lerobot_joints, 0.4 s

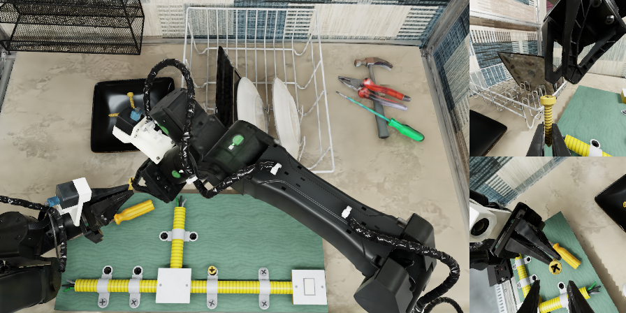R joints 51 110 106 -47 -23 4, 271 128 231, 5 69 -72, 82 -44 -37, 29. L joints 4 81 8 78 66 -4, 265 172 179, 48 -88 3, -88 -48 0, 7. Camera 14 -6 881, 42 -3 -91, -3 -100 2
{"right_j1.pos": 51.2, "right_j2.pos": 110.4, "right_j3.pos": 106.1, "right_j4.pos": -46.7, "right_j5.pos": -23.0, "right_j6.pos": 4.4, "right_grip.pos": 31, "left_j1.pos": 4.2, "left_j2.pos": 81.2, "left_j3.pos": 8.4, "left_j4.pos": 78.4, "left_j5.pos": 65.6, "left_j6.pos": -4.3, "left_grip.pos": 7}

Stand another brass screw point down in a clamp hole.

{"right_j1.pos": 52.0, "right_j2.pos": 113.8, "right_j3.pos": 107.3, "right_j4.pos": -44.6, "right_j5.pos": -22.8, "right_j6.pos": 5.4, "right_grip.pos": 31, "left_j1.pos": 4.4, "left_j2.pos": 81.2, "left_j3.pos": 8.4, "left_j4.pos": 77.8, "left_j5.pos": 65.5, "left_j6.pos": -4.1, "left_grip.pos": 0}
